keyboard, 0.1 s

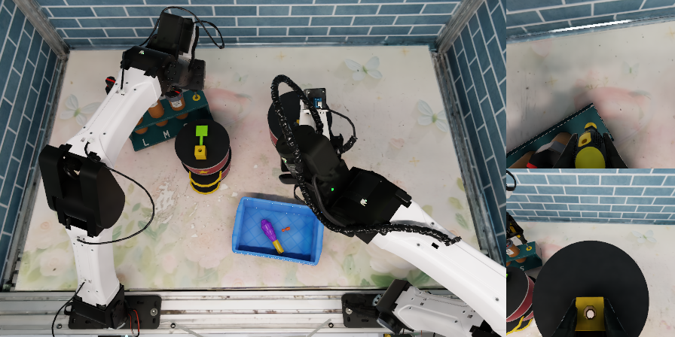R 87 570 310, -6 50 86, 100 0 7, 22. L -158 696 524, 7 83 55, 99 0 -12, 25. Camera 845, -1 93 37, 100 1 0

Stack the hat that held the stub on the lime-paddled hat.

R> x11 L> f3 x11
